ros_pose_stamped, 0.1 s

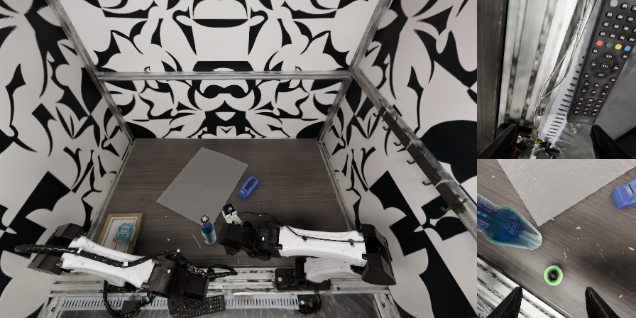R 123 -45 154, 46 33 -83, 49 -87 -7, 61. L -38 123 78, -1 2 -100, -95 -30 1, 73. Camera -129 -56 887, 63 -2 -77, -1 -100 1
right_pose: {position: {x: 0.1231, y: -0.0451, z: 0.1542}, orientation: {x: -0.926, y: -0.235, z: -0.276, w: 0.107}}
right_gripper: {position: 0.0607}
left_pose: {position: {x: -0.0385, y: 0.1228, z: 0.0783}, orientation: {x: -0.806, y: 0.591, z: 0.012, w: 0.005}}
left_gripper: {position: 0.0731}

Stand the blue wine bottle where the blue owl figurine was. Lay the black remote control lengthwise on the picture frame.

right_pose: {position: {x: 0.1243, y: -0.0289, z: 0.1881}, orientation: {x: -0.881, y: -0.313, z: -0.312, w: 0.166}}
right_gripper: {position: 0.0614}
left_pose: {position: {x: -0.0615, y: 0.0907, z: 0.0720}, orientation: {x: -0.783, y: 0.622, z: -0.009, w: -0.015}}
left_gripper: {position: 0.0730}
